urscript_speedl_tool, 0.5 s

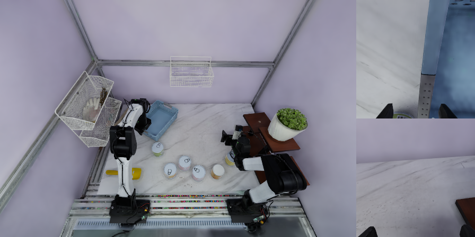R 346 774 523, 2 24 97, 100 3 -2, 86. L -222 803 548, -8 100 -2, 51 6 86, 47. Camera 892, 1 77 63, 100 -1 0

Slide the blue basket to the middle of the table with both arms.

speedl(in_tool([0.041, -0.097, 0.074, 0.25, -0.27, -0.11]), a=5) # right
rq_move(39) # right
speedl(in_tool([0.002, 0.000, 0.028, -0.01, -0.01, 0.01]), a=5) # left
rq_move(250) # left
